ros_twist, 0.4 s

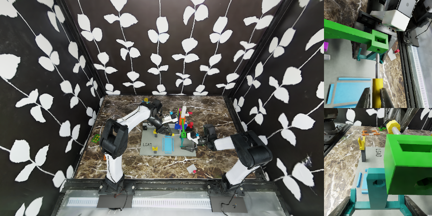R 243 -77 86, 2 97 -26, 100 -1 6, 67. L 262 8 167, -33 -72 -61, -88 1 47, 13. Camera -124 59 883, 63 0 -77, 1 -100 1

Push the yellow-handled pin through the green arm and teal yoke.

right_twist: {linear: {x: 0.025, y: -0.001, z: 0.001}, angular: {x: 0.00, y: 0.00, z: 0.00}}
right_gripper: {position: 0.026}
left_twist: {linear: {x: 0.001, y: 0.000, z: 0.000}, angular: {x: 0.00, y: -0.01, z: 0.00}}
left_gripper: {position: 0.000}
